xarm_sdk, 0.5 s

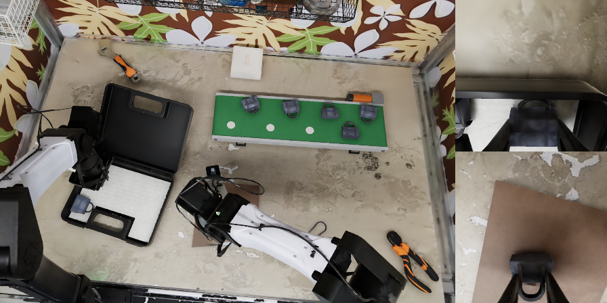R 229 18 37, 27 6 -96, 26 -97 1, 28. L 301 341 24, 1 10 -100, 98 -20 -1, 45. Camera 62 -3 875, 37 2 -93, 8 -100 1
right.set_servo_cartesian([228.8, 18.4, 36.8, 179.3, -15.9, 15.3])
right.set_gripper_position(254)
left.set_servo_cartesian([301.3, 340.6, 24.1, -179.6, -5.6, 78.2])
left.set_gripper_position(402)

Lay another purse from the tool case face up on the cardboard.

right.set_servo_cartesian([233.0, 19.6, 36.0, 179.3, -15.9, 15.3])
right.set_gripper_position(588)
left.set_servo_cartesian([300.9, 340.8, 37.9, -179.6, -5.6, 78.2])
left.set_gripper_position(329)
